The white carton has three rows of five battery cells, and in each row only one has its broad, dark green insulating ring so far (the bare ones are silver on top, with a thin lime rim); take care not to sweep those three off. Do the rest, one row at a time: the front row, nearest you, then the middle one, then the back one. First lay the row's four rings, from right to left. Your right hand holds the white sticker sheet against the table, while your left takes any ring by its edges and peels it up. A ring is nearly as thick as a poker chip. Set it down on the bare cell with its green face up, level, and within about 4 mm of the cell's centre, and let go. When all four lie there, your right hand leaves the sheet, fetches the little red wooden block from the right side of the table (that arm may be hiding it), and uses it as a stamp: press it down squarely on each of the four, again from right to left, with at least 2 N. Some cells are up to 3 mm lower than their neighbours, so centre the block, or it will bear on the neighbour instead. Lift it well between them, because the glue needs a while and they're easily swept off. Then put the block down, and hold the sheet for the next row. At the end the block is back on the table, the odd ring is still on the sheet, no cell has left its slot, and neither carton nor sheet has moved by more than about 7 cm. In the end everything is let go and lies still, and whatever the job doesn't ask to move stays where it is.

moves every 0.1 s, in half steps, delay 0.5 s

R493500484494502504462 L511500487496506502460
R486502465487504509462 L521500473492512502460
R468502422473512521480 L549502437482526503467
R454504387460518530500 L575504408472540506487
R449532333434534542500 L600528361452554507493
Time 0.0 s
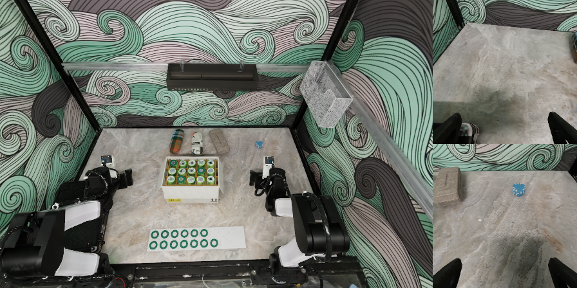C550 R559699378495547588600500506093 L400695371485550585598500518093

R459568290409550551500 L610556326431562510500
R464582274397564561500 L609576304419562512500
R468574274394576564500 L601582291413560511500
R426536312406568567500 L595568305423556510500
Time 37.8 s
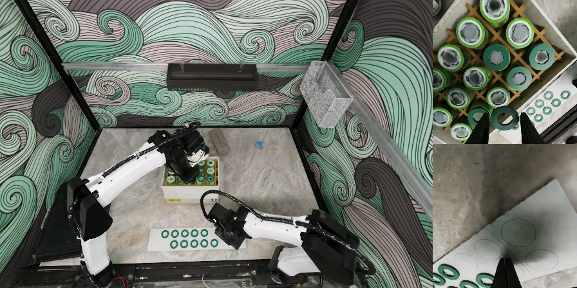C550 R517717308487599509579515440000 L481673350516598515571499429031

R531522484493500488500 L501514514498498502500
R531522482493500488500 L503520518
R531522482493500488500 L503524518496498504500
R531522482493500488500 L501524510
R531522482493500488500 L504518508498500502500
R531522482493500488500 L504512504
R533522482493500488500 L502514502498500502500
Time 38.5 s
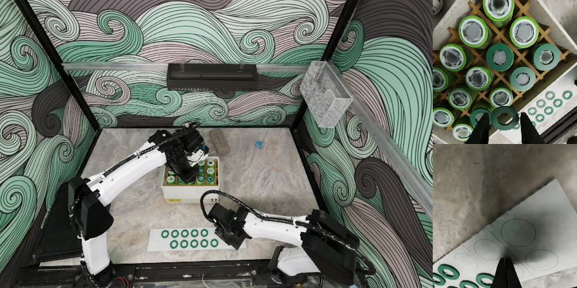C550 R517717308487599509579515440000 L480674351515598515571500430031

R531522482491500487500 L502510502
R531522482493500488500 L502508502
R531522482493500488500 L502506502
R531522482493500488500 L502502502
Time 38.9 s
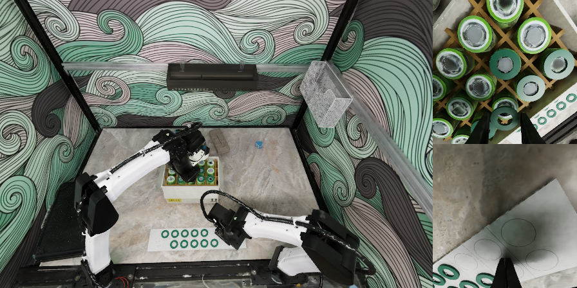C550 R517717308487599509579515440000 L480677352513598513572500430031

R531522484493500490500 L502502502
R531522482493500488500
R531522482491500487500
R531522482493500488500
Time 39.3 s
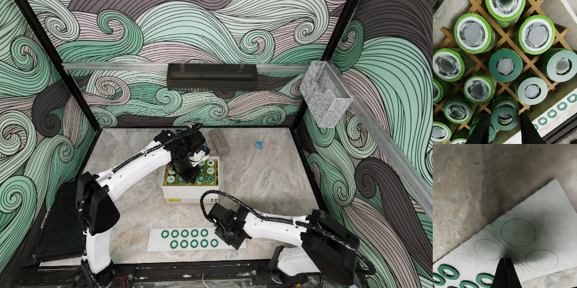C550 R517717308487599509579515440000 L480678352512599512572500430031

R531522482493500490500 L500502500500500500504
R531522482493500488500
R531522482493500488500
R531522482493500488500
R531522484493500488500
R531522482493500488500
R531522484493500490500
R531522484493500488500
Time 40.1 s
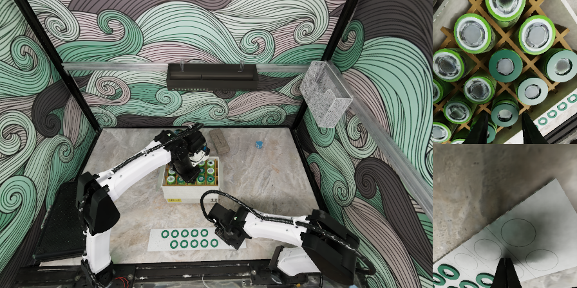C550 R517717308487599509579515440000 L481678352512599512572500430034

R531522482493500488500
R531522482493500488500
R531522482493500488500
R531522482491500487500
R531522482493500488500
R531522482493500488500
R531522482493500488500
R531522484493500488500
R531522484493500490500 L500490500502500498500
R531522482493500488500 L502480500504500496500
R531522482493500488500 L502462500508500492500
R531522482493500488500 L502444502513500489500
R531522484493500488500 L491430481513500489500
R531522482493500490500 L480416463513502487500
R531522482493500488500 L464422426517504483500
R531522482491500487500 L453442399519506481500
R531522482493500488500 L458488394521508479500
R531522482493500490500 L477520407525510473500
R531522482493500490500 L488570429521508477500
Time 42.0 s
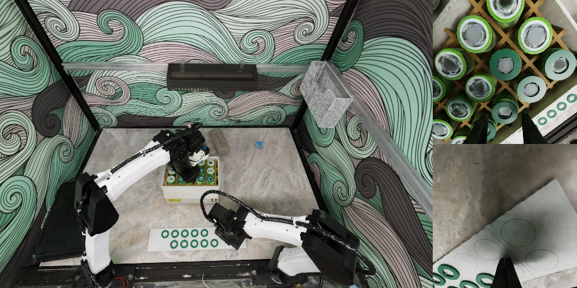C550 R517717308487599509579515440000 L480676352513598514572500430034

R531522484493500488500 L491600445515504481500
R531522482493500488500 L490616453511500485500
R531522482493500488500 L488618453509500488500
R531522482493500488500 L488600457507500490500
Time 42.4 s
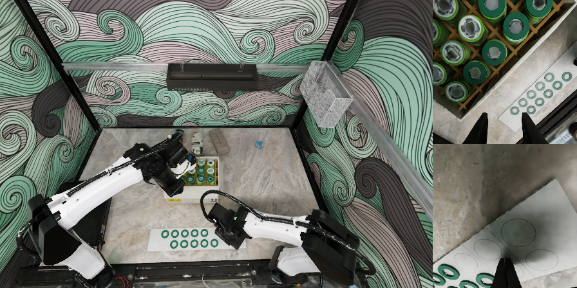C550 R517717308487599509579515440000 L469672335519597518569500428034

R531522482491500489500 L490582465504502492500
R531522484493500488500 L497552480504500494500
R531522482493500488500 L501534488502500496500
R531522482491500487500 L510510499504498494500
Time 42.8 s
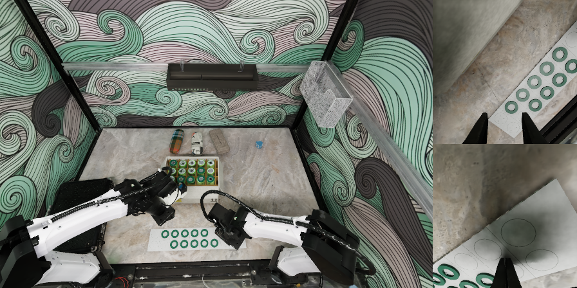C550 R517717308487599509579515440000 L461694320520597517567500425034

R531522482493500488500 L512500505504498494500
R531522482493500490500 L512496503
R531522482493500488500 L510494503
R531522482491500487500 L508496500
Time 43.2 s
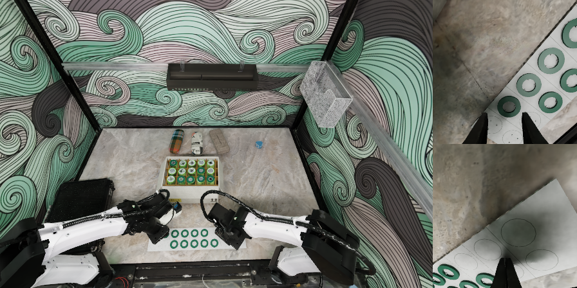C550 R517717308487599509579515440000 L455711312516598514565500424034

R531522482493500488500 L508496500
R531522482493500490500 L506496500
R531522482493500488500 L504496500
R531522482493500488500 L504496500
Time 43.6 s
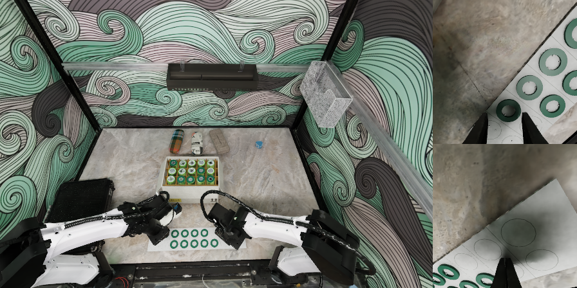C550 R517717308487599509579515440000 L455712312518597515565500424034

R531522482493500488500 L502496500
R531522484493500490500 L502496502
R531522484491500487500 L502496502
R531522482493500488500
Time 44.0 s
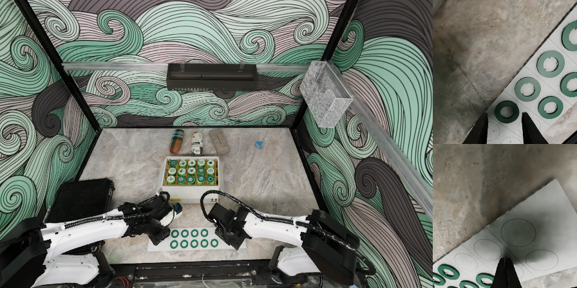C550 R517717308487599509579515440000 L456712312518597515566500425034

R531522482493500488500
R531522482493500490500
R531522482493500488500
R531522482491500487500
R531522482493500488500 L500506500498500502506
R531522482493500488500 L500514498494502506506
R531522482493500490500 L500518496494502508500
R531522484491500487500 L500522496491502510500
R531522482493500488500 L502516498494502508500
R529522482493500488500 L502514498494502506500
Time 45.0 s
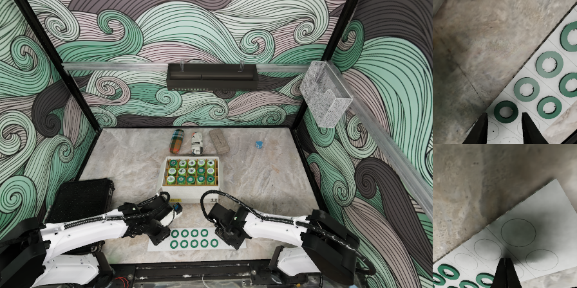C550 R517717308487599509579515440000 L456712312518597516566500425035

R531522482493500488500 L502508498
R531522484493500488500 L502506498
R531522484493500488500 L502504500
R531522482493500488500 L502504500
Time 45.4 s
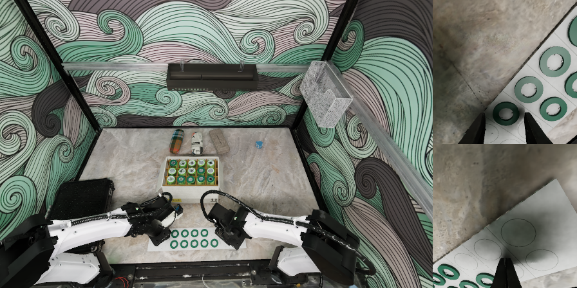C550 R517717308487599509579515440000 L456714311515598513566500425039

R531522482491500487500 L502504500
R531522484491500489500 L502504500
R531522482493500490500 L502504498
R529522482493500488500
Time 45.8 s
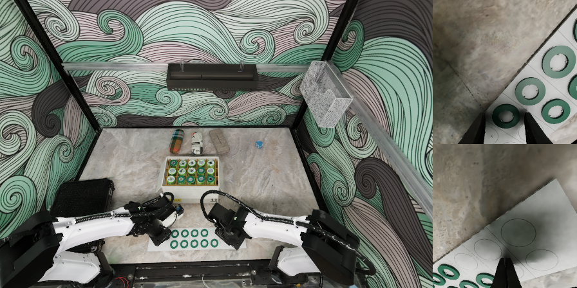C550 R517717308487599509579515440000 L456715311514598512566500425039

R529522482493500488500
R531522482493500488500
R531522484493500488500 L500500500500500500489
R531522484493500488500 L500500500500500500489
R531522484493500488500 L500500500500500500494
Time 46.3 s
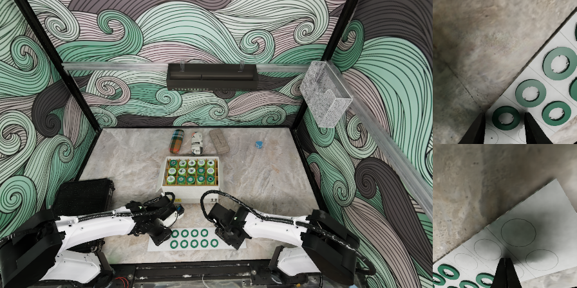C550 R517717308487599509579515440000 L456716311513599511566500425039

R531522482493500488500
R531522482493500488500
R531522482493500488500
R531522484493500488500 L506496494492504492500
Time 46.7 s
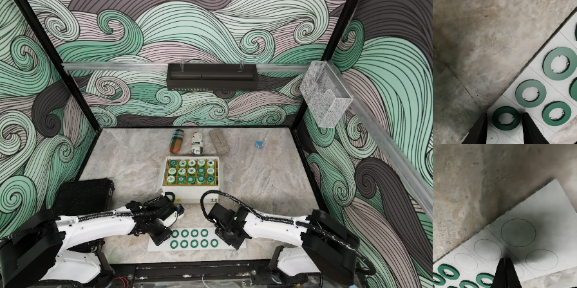C550 R517717308487599509579515440000 L456716311513599511566499424033

R531522484493500488500 L513490489485508483500
R531522484493500488500 L514476493485506475500
R531522482493500488500 L516462497490502467500
R531522482493500488500 L506448498504498472500
R531522484493500488500 L492440498515494481500
R531522484493500488500 L465432476504492502500
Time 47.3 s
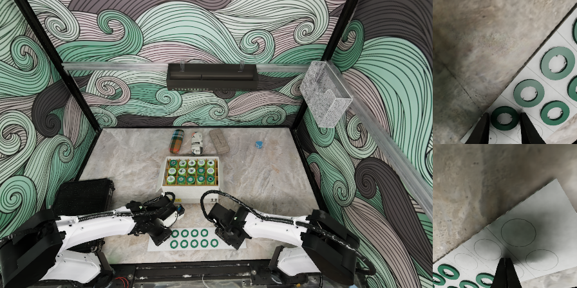C550 R517717308487599509579515440000 L456716311514599510565498424030

R531522484493500488500 L440430459489492521500
R531522482493500488500 L449392471487498527500
R531522482493500488500 L470352492491504526500
R531522482493500488500 L501336550503504514500
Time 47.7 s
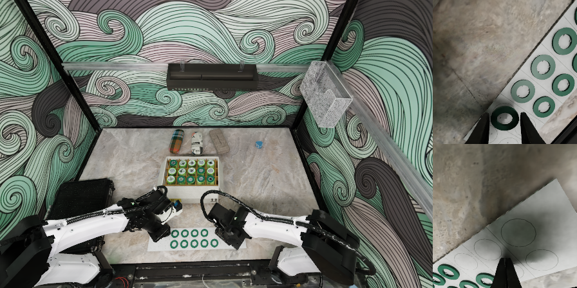C550 R517717308487599509579515440000 L458710313527596509564490424030

R531522484493500488500 L517350595509502511500
R531522484493500488500 L511414629503496514500
R531522484493500488500 L504462646499490516500
R531522482493500488500 L501498634497490514500
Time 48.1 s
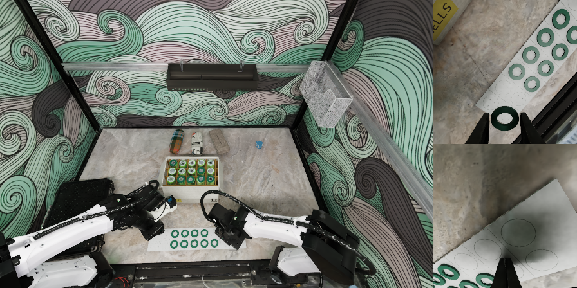C550 R517717308487599509579515440000 L454694312523597511566492425030

R531522482493500488500 L505508622500492508500
R531522484493500488500 L502512574500496504500
R531522484493500488500 L494516540498498504500
R531522484493500488500 L491512510
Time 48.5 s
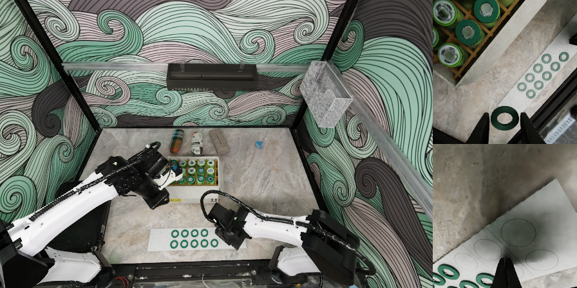C550 R517717308487599509579515440000 L461670331522596518567498426030

R531522482493500488500 L494506504
R531522482493500488500 L494502502
R531522484493500488500 L494502502
R531522484493500488500 L494502502
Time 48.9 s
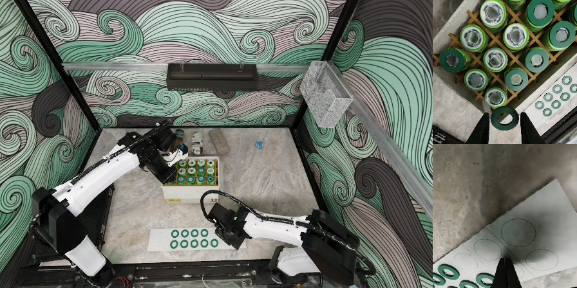C550 R517717308487599509579515440000 L462672349517597517571500429030

R531522484493500488500 L494502502
R531522482493500488500 L496502502
R531522482493500488500
R531522482493500488500
R531522484493500488500
R531522484493500488500
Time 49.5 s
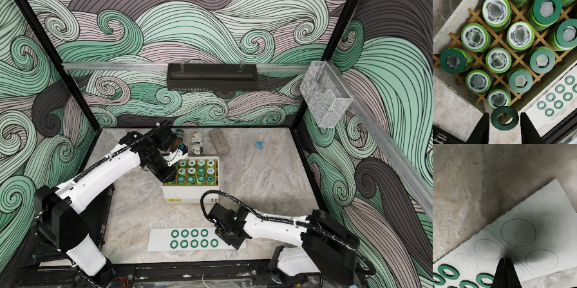C550 R517717308487599509579515440000 L462673350516597517570501429030

R531522484493500488500
R531522482493500488500 L502510508498498502500
R531522482493500488500 L501520516496498504500
R531522484493500488500 L501526516494498504500
R531522484493500488500 L501526512492498504500
R531522484493500488500 L502518506
R531522484493500488500 L504510504498500502500
R531522482493500488500 L502504500
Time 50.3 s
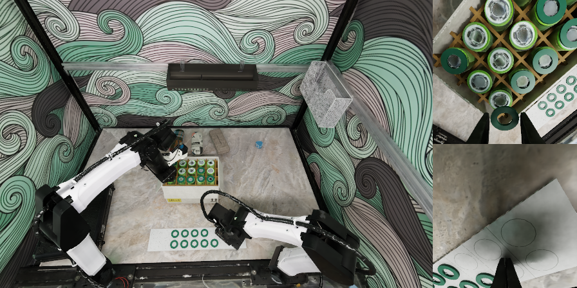C550 R517717308487599509579515440000 L461674351515598516571501429030

R531522482493500488500
R531522484493500488500
R531522484493500488500
R531522484493500488500
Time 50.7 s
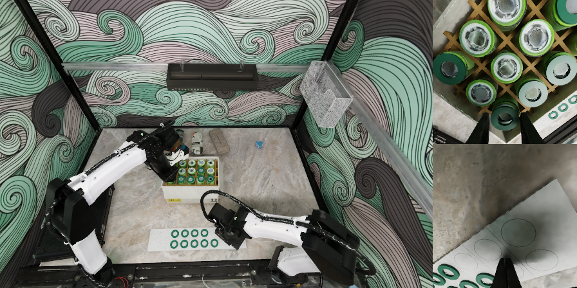C550 R517717308487599509579515440000 L461678353512598512572500430030

R531522482493500488500
R531522482493500488500
R531522484493500488500
R531522484493500490500 L502500500500500500504
R531522484493500488500
R531522482493500488500
R529522482493500488500
R531522482493500488500
R531522484493500488500
R531522484493500488500
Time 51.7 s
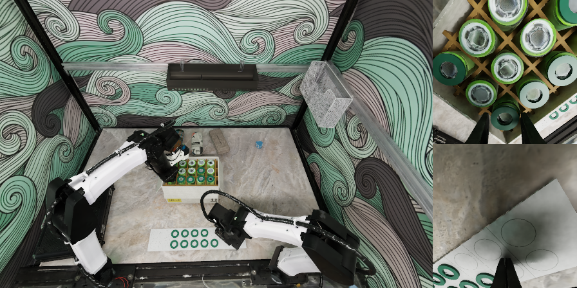C550 R517717308487599509579515440000 L461678353512599512572500430032

R531522484493500488500
R531522484493500488500
R531522482493500488500
R531522482493500488500
R531522484493500490500
R531522484493500488500
R531522482493500488500
R504492496502500504500 L500490500502500498500
R481462513511500519500 L500480500504500496500
R475440517518500529500 L500462500510500493500
R471424518522500537500 L500448500515500491500
R499418510517492515500 L476442493515490491500
R530420502511484489500 L453438487513480491500
R583438515510472468500 L405462471508466492500
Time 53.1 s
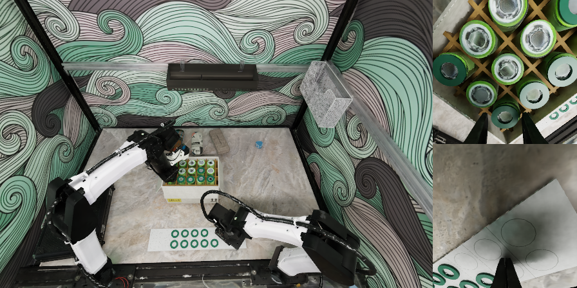C550 R517716308487599510578516440000 L461678353512598512572500430034

R629456531514462461500 L366494457500458496500
R668480547518458455500 L345524444496454500500
R674492549519452453500 L345530446496456500500
R670502549516454455500 L357530448498460500500
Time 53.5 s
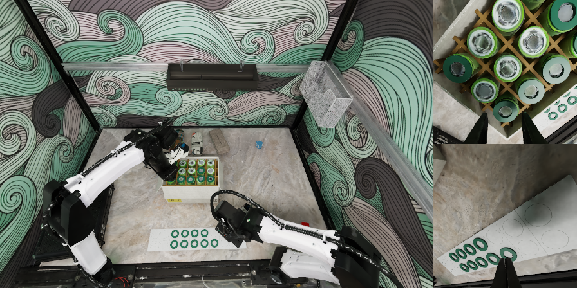C550 R514705310473595518576533444000 L461674354515598517572501431034

R668506545516456455500 L364528453500464500500
R664502533516460459500 L388524460502472498500
R663498527518464461500 L406522463502480498500
R660498509520476465500 L439516473502488498500
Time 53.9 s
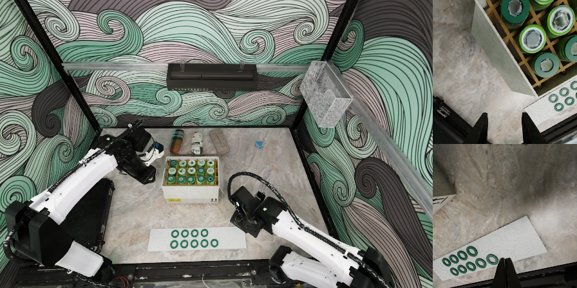C550 R532697317485596524584525452000 L439673348511598519586500449034

R654498496520486469500 L461512478502492496500
R631500483515496477500 L485506487
R611500480513502481500 L497504490
R573506486509502488500 L504500492504502496500
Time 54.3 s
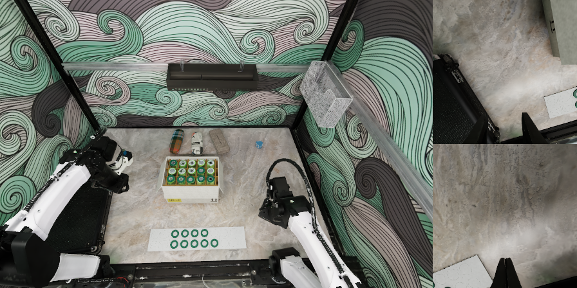C550 R561697324502596529590511458000 L416678341505598518596501471034

R547512490506502496500 L506500492504504496500
R522510503504496498500 L506500492
R509502511506494498500 L506500492
R505498514508494496500 L506500492
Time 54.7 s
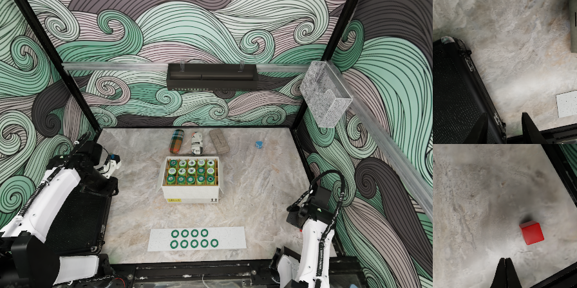C550 R588698319518593532586500450000 L408680338503598518597501477034

R503496512510496497500 L504500496
R503496514510496497500
R503496514508496498500
R503496512508498498500
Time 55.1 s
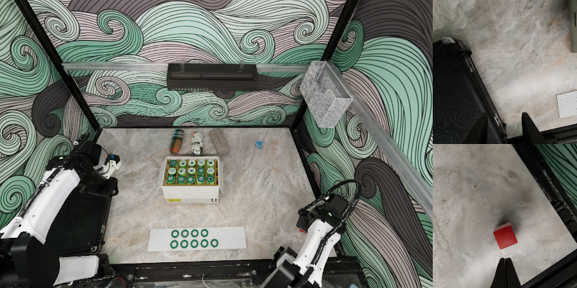C550 R595700315521593529584498446000 L408680338504598519597501476034

R504498508
R502498504
hold
hold
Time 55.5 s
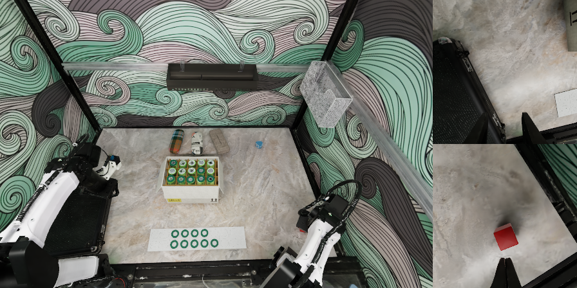C550 R595700316520593530585499447000 L409680337505598520597500476034

hold
hold
R500502498500496496540
R500502496502494492540
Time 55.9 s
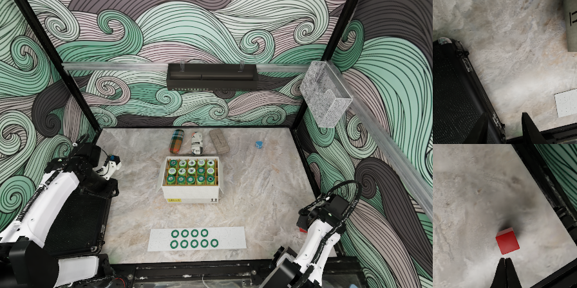C550 R596700317521592533585500448000 L409680337505598520597500476034

R502504494507484480540
R504504494512476471516
R504502500518458455508
R503498510525442443500
R514494507523450441500
R526488503521462445500
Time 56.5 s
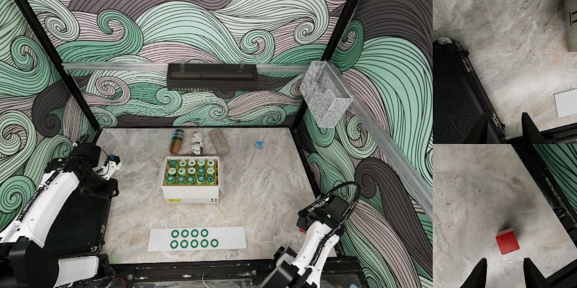C550 R596700317522591535586498450043 L409680337505598520597500476034

R523512519499470488500
R514536537479472527500
R502548540470476544500
R504538530476486537500
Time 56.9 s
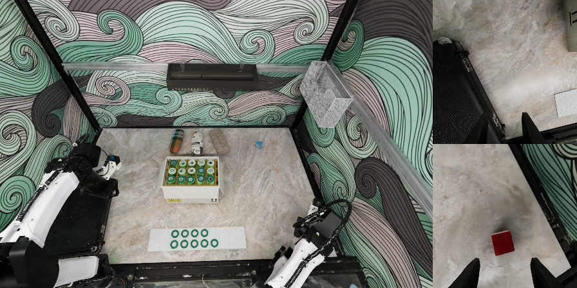C550 R596701315535580549591483463054 L409680337505598520597500476034

R509516521489494517500
R509510515493496512500
R505508510493496512500
R503504510495496510500
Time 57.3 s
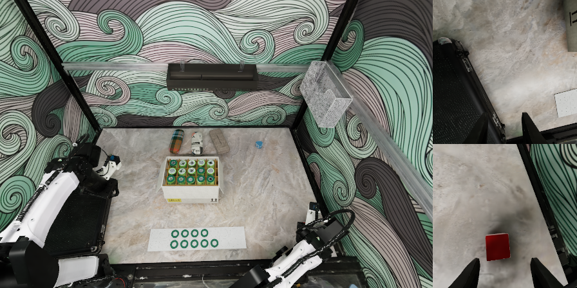C550 R597708315526583549596484476054 L409680337505598520597500476034

R505496510
R505490510
R503488510
R503488510
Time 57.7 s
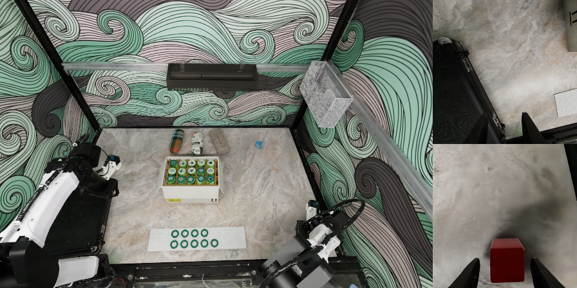C550 R597715317510591540598498481054 L409680337505598520597500476034

R503488510
R503488510
R502492508
R498498504
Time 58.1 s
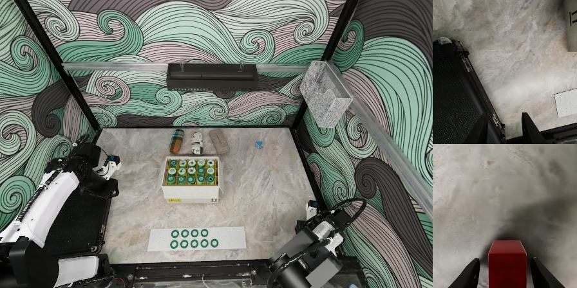C550 R597716317507592538598500481054 L409680337505598520597500476034

R494502500
R496502498
hold
hold
hold
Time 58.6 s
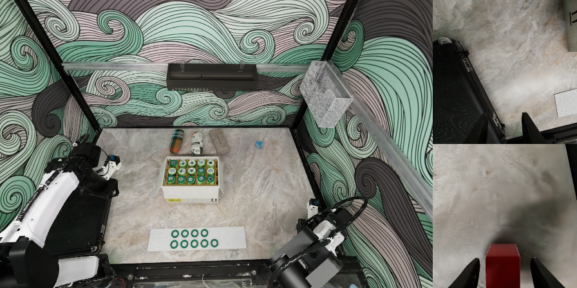C550 R598715318508592539598499482054 L409680337505598520597500476034

R500500500498500500466
R500500500500500498466
R500500500500500498482
R502500498500502498492
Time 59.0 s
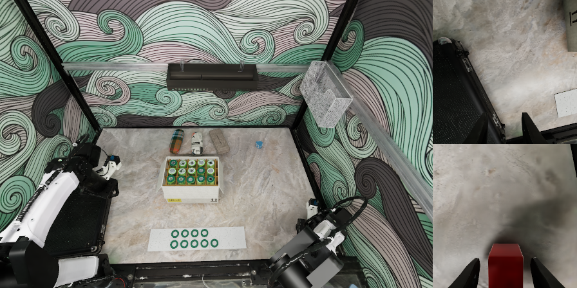C550 R597715318507592539598500482054 L409680337505598520597500476034

R502500498500502498492
R502500498500502498492
hold
hold
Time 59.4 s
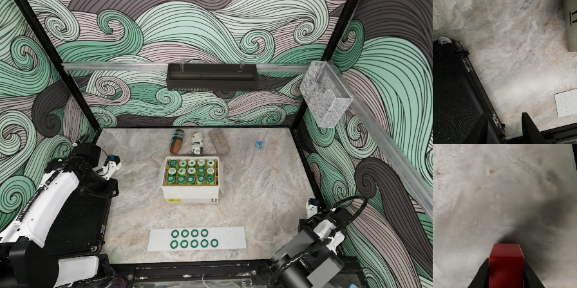C550 R597715318506592539598500483029 L409680337505598520597500476034

R504494502502500494490
R506484504505500490490
R511466511511500481490
R513456513515498477490
R492444504508506492490
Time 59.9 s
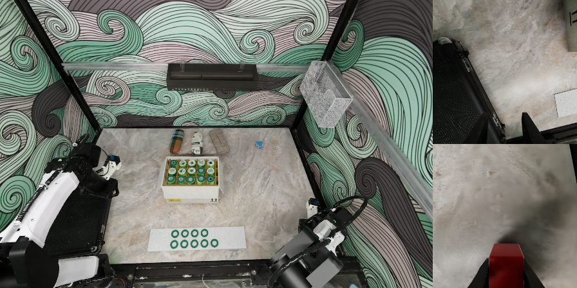C550 R597714318507592539598500483029 L409680337505598520597500476034

R468440492497512510490
R430432504493522518490
R405424517495530516490
R376428535501526514490
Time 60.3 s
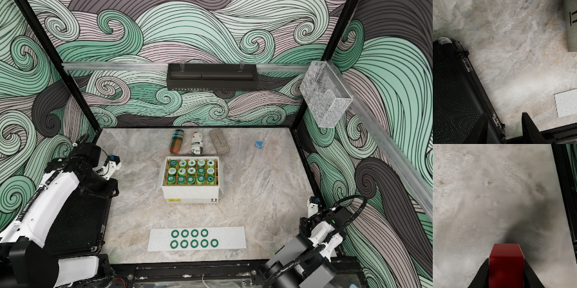C550 R599710320514589544598493483029 L409680337505598520597500476034

R376432541505526514490
R369434551505514514490
R363434559505504512490
R357434560505496510490
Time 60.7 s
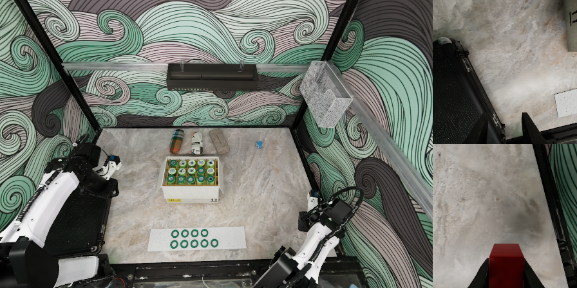C550 R593698323516587547598491483029 L409680337505598520597500476034

R354432562508494508490
R357432560506494508490
R354432562506492508490
R354434562506490506490
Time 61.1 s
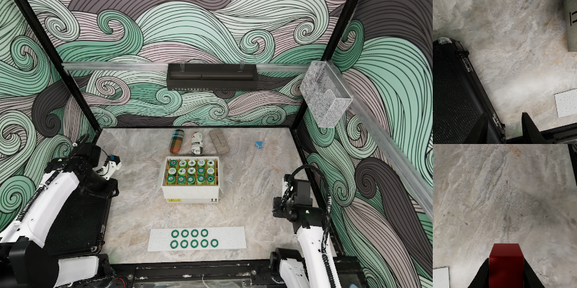C550 R566686333505585552600498493029 L409680337505598520597500476034

R355432560508488506490
R365436561508492504490
R375440561508496504490
R399458547504498502490
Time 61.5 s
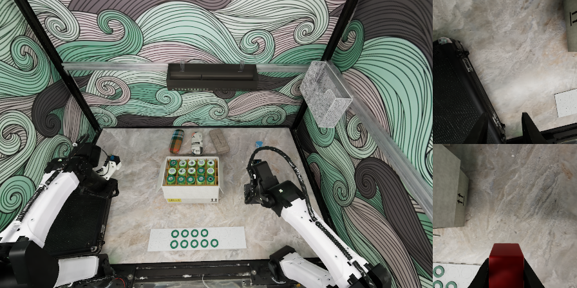C550 R538678341493586550600503509029 L409680337505598520597500476034

R420474532500496498490
R466508506492498492490
R499534490487500485490
R517548483483502483490
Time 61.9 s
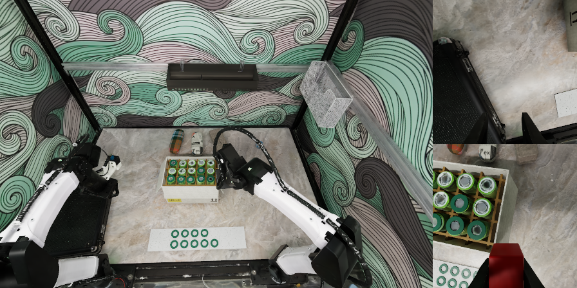C550 R511667350484585550598507521029 L409680337505598520597500476034

R517554483483504483490
R513548489487502487490
R508536494490502491490
R504524496494502494490
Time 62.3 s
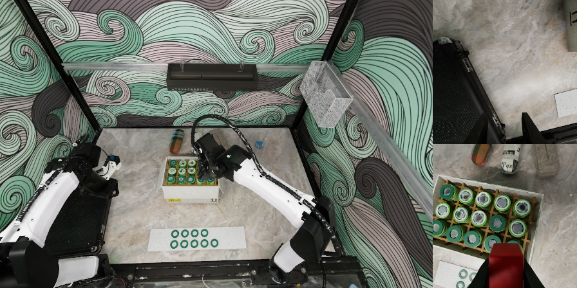C550 R499664355481585548597507525029 L409680337505598520597500476034

R502516500
R502516502
R502516502
R502514502
